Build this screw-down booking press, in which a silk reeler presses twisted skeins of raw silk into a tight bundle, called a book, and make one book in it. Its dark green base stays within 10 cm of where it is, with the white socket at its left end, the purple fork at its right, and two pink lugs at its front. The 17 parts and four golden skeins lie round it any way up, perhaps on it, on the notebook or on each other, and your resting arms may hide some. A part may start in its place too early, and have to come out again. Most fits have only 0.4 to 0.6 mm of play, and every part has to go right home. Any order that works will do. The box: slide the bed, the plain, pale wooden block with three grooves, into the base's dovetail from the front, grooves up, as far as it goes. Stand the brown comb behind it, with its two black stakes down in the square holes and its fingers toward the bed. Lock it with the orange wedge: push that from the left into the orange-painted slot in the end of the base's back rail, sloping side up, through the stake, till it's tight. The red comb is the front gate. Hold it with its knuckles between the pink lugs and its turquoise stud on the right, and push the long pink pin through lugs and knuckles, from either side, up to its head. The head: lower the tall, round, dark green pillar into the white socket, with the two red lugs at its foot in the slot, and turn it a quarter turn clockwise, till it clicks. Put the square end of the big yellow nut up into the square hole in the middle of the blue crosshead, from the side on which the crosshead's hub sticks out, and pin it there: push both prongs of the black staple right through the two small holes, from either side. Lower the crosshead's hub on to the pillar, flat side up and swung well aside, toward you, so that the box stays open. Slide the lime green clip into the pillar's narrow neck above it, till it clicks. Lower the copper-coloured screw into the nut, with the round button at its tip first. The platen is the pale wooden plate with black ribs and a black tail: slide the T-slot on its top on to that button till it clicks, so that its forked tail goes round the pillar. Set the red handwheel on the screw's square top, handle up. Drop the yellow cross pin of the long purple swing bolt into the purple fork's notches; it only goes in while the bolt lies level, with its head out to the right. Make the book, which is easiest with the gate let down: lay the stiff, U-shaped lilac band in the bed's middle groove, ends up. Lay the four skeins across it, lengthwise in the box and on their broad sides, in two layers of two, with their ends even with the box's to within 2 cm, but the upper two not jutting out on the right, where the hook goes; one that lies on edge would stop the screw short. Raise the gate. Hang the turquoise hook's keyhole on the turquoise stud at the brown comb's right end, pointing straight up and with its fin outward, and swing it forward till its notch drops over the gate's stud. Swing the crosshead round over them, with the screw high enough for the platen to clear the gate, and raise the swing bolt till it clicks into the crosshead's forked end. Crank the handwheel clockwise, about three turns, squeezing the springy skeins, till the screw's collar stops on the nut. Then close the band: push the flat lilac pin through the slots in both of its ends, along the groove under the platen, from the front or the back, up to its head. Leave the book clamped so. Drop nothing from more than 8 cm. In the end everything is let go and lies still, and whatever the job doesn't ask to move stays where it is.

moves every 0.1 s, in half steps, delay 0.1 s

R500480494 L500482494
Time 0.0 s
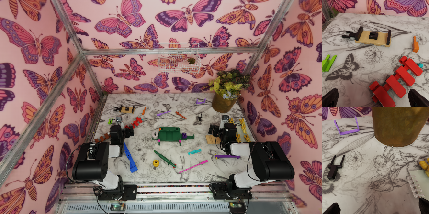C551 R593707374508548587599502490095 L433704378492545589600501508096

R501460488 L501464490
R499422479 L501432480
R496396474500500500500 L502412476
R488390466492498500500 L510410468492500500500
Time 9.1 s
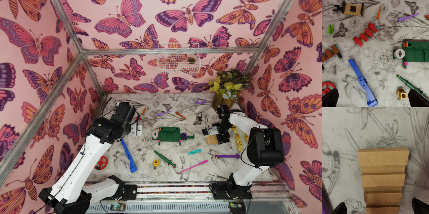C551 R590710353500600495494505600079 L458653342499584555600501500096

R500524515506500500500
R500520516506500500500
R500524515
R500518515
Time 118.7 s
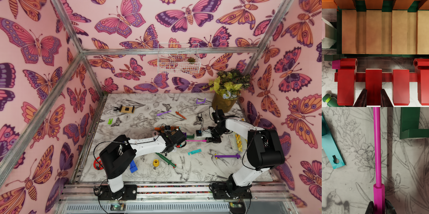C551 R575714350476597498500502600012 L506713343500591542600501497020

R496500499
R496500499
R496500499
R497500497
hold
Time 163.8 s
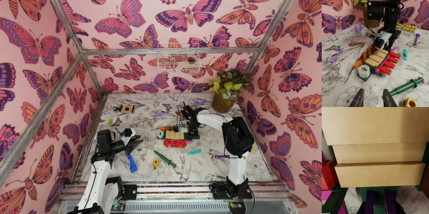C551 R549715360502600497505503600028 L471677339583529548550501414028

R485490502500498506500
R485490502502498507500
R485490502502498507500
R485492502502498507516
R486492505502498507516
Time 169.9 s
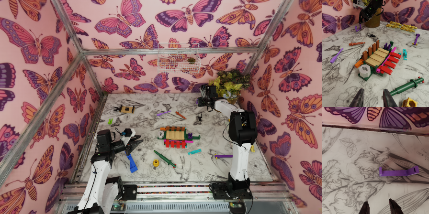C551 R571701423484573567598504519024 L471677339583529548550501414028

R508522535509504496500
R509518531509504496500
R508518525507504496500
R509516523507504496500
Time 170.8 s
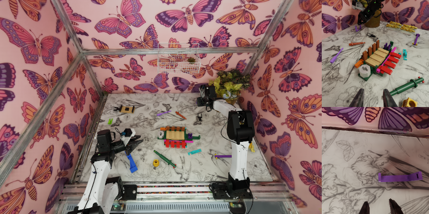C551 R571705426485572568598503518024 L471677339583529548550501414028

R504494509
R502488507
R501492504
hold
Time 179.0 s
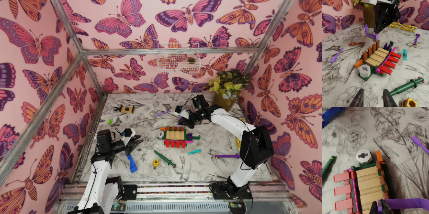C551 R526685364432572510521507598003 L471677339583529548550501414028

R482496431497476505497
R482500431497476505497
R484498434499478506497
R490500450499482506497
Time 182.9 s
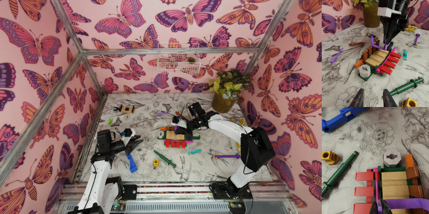C551 R522692352428570496503509600003 L471677339583529548550501414028

hold
R500504500
R500508502
R500512502
R500512502
R500514502
R500516502
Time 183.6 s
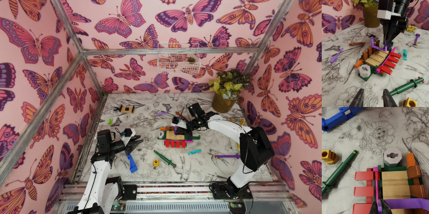C551 R522693352428570496503509600003 L471677339583529548550501414028

R499518504
R500500500
R500500500500500500497
hold
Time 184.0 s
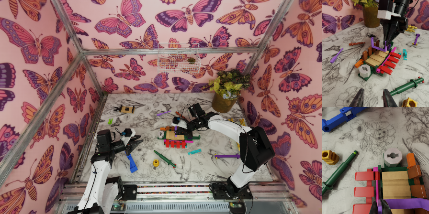C551 R522694352427568495503510599003 L471677339583529548550501414028

hold
R500506500
R500512500
R500514500
R502520499499500498497
R502526499
R502528499
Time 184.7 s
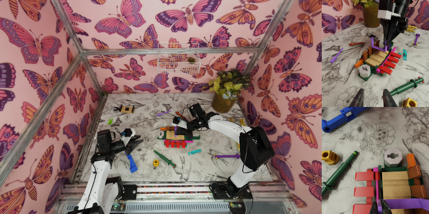C551 R522694352427568495502510599003 L471677339583529548550501414028

R502530499500502494497
R501520502
R501512504503502495497
R501516504503502495497
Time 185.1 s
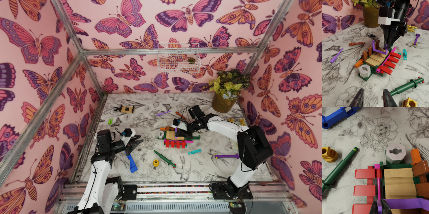C551 R523698352427569494502511599003 L471677339583529548550501414028

R501520502503502495497
R502520500
R502522500501500494497
R500520502501500494497
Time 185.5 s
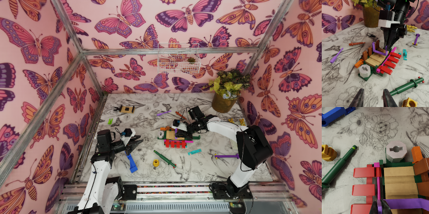C551 R523700351428569494503511599003 L471677339583529548550501414028

R500518502501500494497
R501520502501502494497
R502520500503502495497
R502520500501502494497
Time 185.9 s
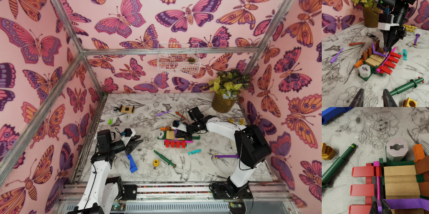C551 R523702351428569494503512599003 L471677339583529548550501414028

R502520500501502494497
R501520502501502494497
R501520502501502494497
R502526499500502492497
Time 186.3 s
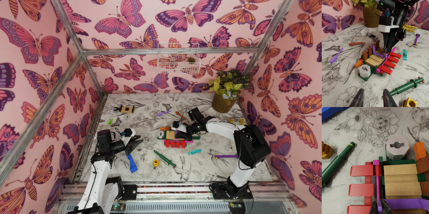C551 R523703351428569494503511599003 L471677339583529548550501414028

R504530499500502492497
R504532499500502492497
R500500500500500500497
hold
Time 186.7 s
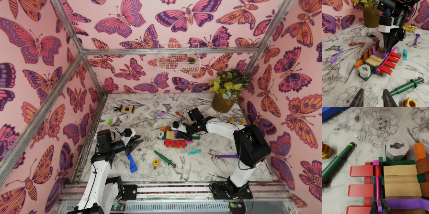C551 R523703351428569494502510599003 L471677339583529548550501414028

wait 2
R500488500
R500474500
R500460502500500500497
R500446502
R497434505506500501497
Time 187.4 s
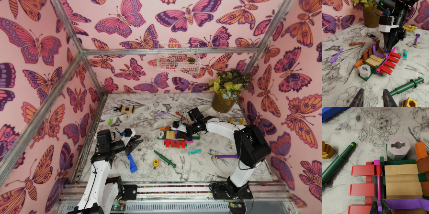C551 R523702351428570493502512599003 L471677339583529548550501414028

R497426505508500502497
R497420505510500502497
R497420505508500500497
R497424503508502500497
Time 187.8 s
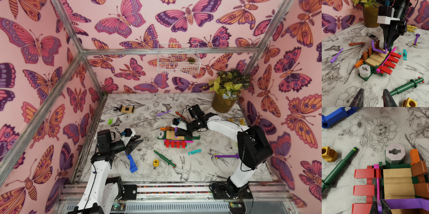C551 R523696352428569494502511599003 L471677339583529548550501414028

R498426501508502500497
R500442498506502500497
R500456500506502500497
R502468500
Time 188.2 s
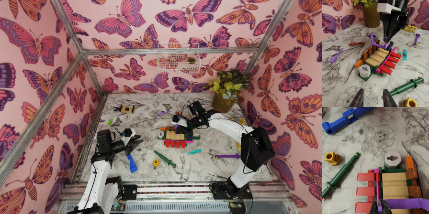C551 R522689352428569494502510599003 L471677339583529548550501414028

R502472500506502500497
R500472502506502500497
R500472502506502500497
R499472504506502500497
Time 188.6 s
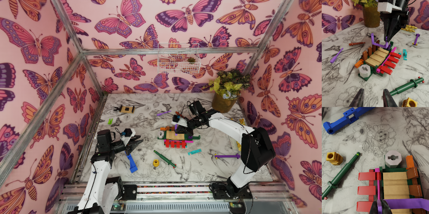C551 R522689352428569494502510599003 L471677339583529548550501414028

R499480504
R500490502
hold
R500504500
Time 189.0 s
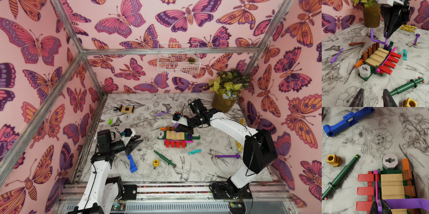C551 R522685353428569497502507600003 L471677339583529548550501414028

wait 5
R500514502
R499522504
R499526504498500501497
R500534502
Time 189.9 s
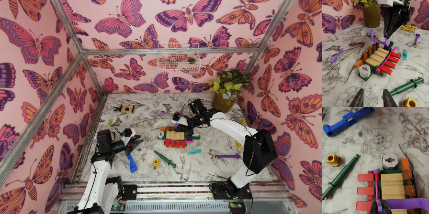C551 R522685353428569497503507600003 L471677339583529548550501414028

R500540498
R501546496
R501542496
R500540498
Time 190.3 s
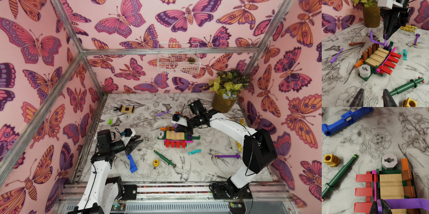C551 R522687353428569498503506600003 L471677339583529548550501414028

R500538498
R501534496
R503532497
R503528495
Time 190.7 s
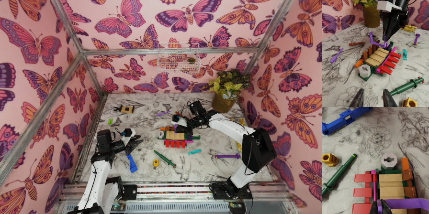C551 R522688353428569498503506600003 L471677339583529548550501414028

R503528495494498499497
R503528495494500499497
R503528495494500499497
R503524495
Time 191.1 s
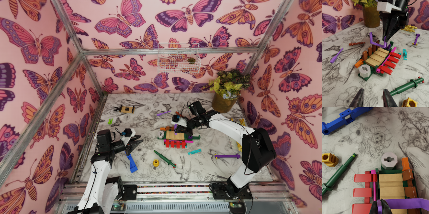C551 R522690353428569498503506600003 L471677339583529548550501414028

R500514498
hold
hold
hold
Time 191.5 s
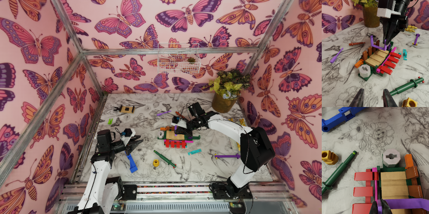C551 R522692353428570497503508600003 L471677339583529548550501414028

hold
hold
R501502496
R501506496
R501510496498498501497
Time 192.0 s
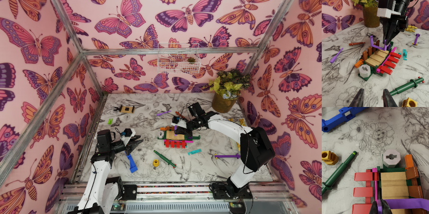C551 R522692353428569496503508600003 L471677339583529548550501414028

R500508498
R500512500
R500516500
R500512500
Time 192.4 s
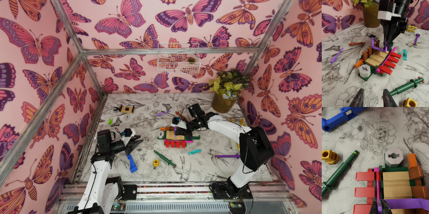C551 R522694352428569495502510600003 L471677339583529548550501414028

R500512502
R499512504
R499512504
R500514502
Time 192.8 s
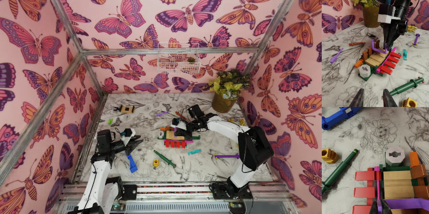C551 R522696352428569495502510599003 L471677339583529548550501414028

R500514502
R500512502
R499514504
R499514504
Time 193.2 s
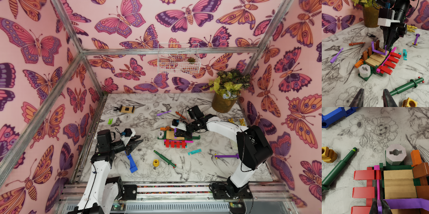C551 R522698352428569494502510599003 L471677339583529548550501414028

R499512504
R500512502
R500514502
R500512502
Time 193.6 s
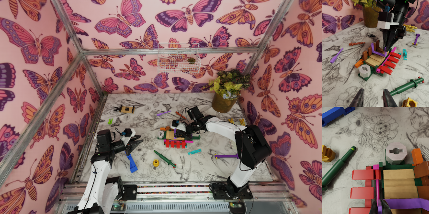C551 R522701352428569495502510599003 L471677339583529548550501414028

R500514502
R499514504
R499512504
R499514504
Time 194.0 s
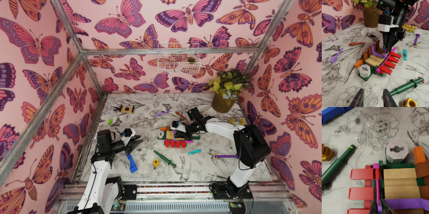C551 R522703352428569494502510599003 L471677339583529548550501414028

R499514504
R501512504
R501510504
R501510504
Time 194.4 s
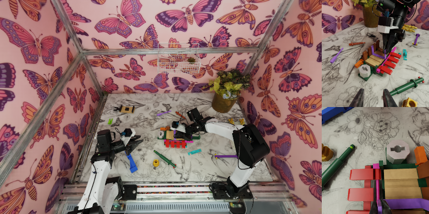C551 R521703352427568494502510599003 L471677339583529548550501414028

R503510503
R503510503
R503510503
R503510503
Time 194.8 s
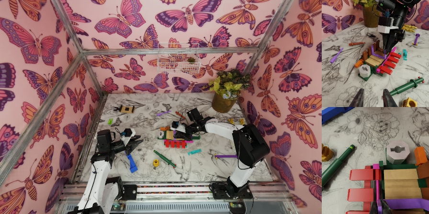C551 R521703352427568494501510600003 L471677339583529548550501414028

R503510503
R503510503
R503510503503502497509
R503512503505502497500
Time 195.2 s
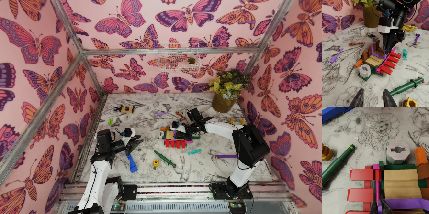C551 R521704352427568494501509600003 L471677339583529548550501414028

R503514503507502496500
R504512501507502496500
R506512501508504494500
R507512504508504492500
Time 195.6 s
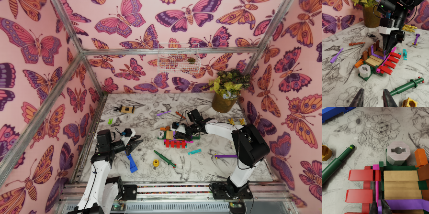C551 R521705352425566495499507600004 L471677339583529548550501414028

R509510504508506492500
R509510504508506492500
R509510504509506490500
R507512504509506490500
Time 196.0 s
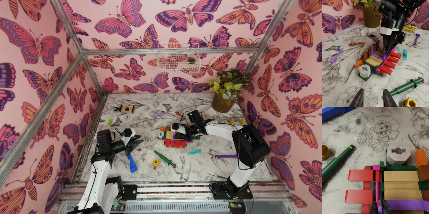C551 R521705351425566496499504600004 L471677339583529548550501414028

R509510506507506489500
R508508510505506489500
R508508510503506488500
R508508510503506488500
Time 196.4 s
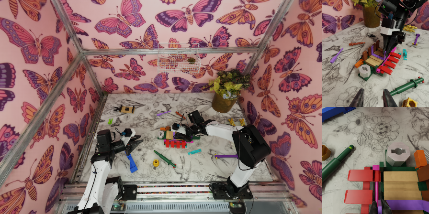C551 R521705351424565497499503600004 L471677339583529548550501414028

R508508510503506488500
R508508510503506488500
R508508510503506488500
R508508510503506488500
R508508510503506488500
R508508510503506488500
R510510509502504490500
R513512507502502490500
R513512507502502492500
R513514505502500492500
R510514502500500492500
R506514501500500492500
R505514503500502492500
